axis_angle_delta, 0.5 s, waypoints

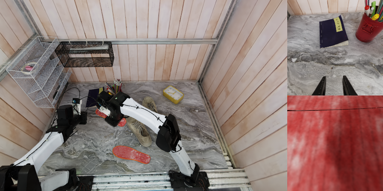R 276 91 161, 17 21 -96, 84 -55 3, 16. L 352 294 136, 80 -5 -60, -7 -100 -1, 30. Camera -134 -55 869, 64 -3 -76, -3 -100 0

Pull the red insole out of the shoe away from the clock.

right position: -0.7 2.0 -0.6; rotation: -0.02 0.36 0.93 6.1; gripper: 0.0
left position: -0.9 3.6 2.4; rotation: -0.09 -0.61 0.79 7.6; gripper: 3.0
